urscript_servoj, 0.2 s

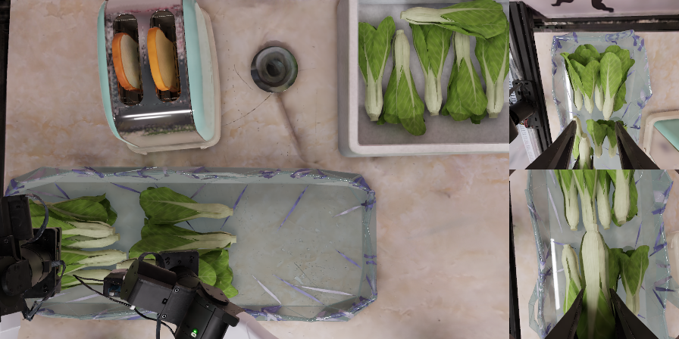R joints 65 129 115 -51 -3 -23, 226 190 103, 14 41 -90, 99 -5 13, 34. L joints 8 88 80 -82 -11 -82, 255 374 174, -1 20 -98, 100 1 -1, 56. Camera 366 10 953, 4 3 -100, 0 -100 -3
servoj([1.1270, 2.2592, 2.0117, -0.8816, -0.0506, -0.4079]) # right
rq_move(162) # right
servoj([0.1387, 1.5282, 1.3988, -1.4304, -0.1884, -1.4276]) # left
rq_move(104) # left

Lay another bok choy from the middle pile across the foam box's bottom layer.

servoj([1.1017, 2.2181, 1.9634, -0.8595, -0.0584, -0.4496]) # right
rq_move(175) # right
rq_move(105) # left
